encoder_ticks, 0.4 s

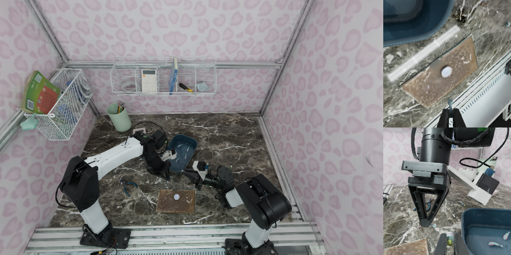R joints 30 99 22 77 -46 1, 257 -15 147, 24 97 0, 97 -24 -3, 10. L joints -30 102 80 -68 30 -8, 235 66 116, -26 -44 -86, -31 -81 51, 7. Camera -91 -70 877, 64 5 -76, 7 -100 0
2387,3178,2301,2928,1528,2065,10,1704,3208,2961,1276,2394,1955,7

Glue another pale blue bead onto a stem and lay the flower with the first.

2446,3225,2350,2919,1598,2058,0,1778,3199,2988,1252,2428,2448,0
